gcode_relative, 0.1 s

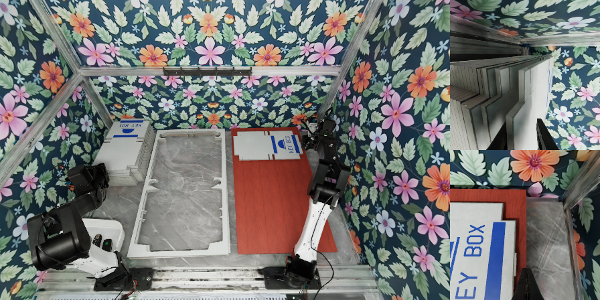R 596 -483 91, 68 1 -73, 2 -100 0, 0. L 406 472 142, 88 21 -42, 43 1 90, 29. Camera -107 -62 916, 62 0 -79, -1 -100 0

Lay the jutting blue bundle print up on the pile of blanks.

T2 G91 G1 X-0.2 Y0.6 Z-0.3 A-0.1 B0.2 C-0.1 S29.8
